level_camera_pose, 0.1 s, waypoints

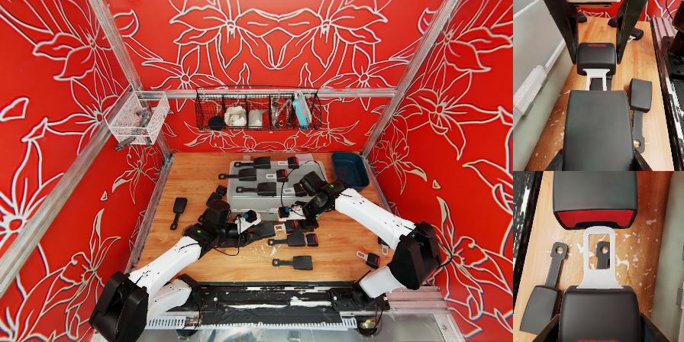R 137 734 349, -48 87 -10, -18 2 98, 53. L 5 729 323, 89 43 16, 18 -2 -98, 48. Camera 887, 0 76 65, 100 0 0
R534684337452587490482502598053 L501682331589543516518498402048

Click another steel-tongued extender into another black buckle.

R533684337452587491483501599012 L501682331589543516518499402005
